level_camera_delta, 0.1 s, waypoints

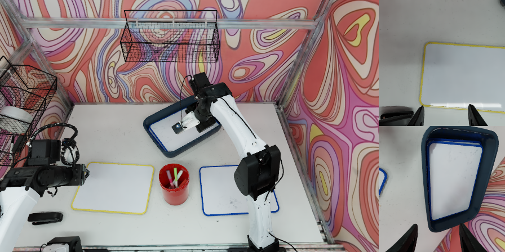R 23 657 552, -22 92 32, -54 -39 75, 53. L -386 696 355, -1 87 49, 100 0 2, 52. Camera 868, 0 77 63, 100 0 0

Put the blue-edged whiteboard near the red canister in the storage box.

R503500496498500500501 L501500500500501501501
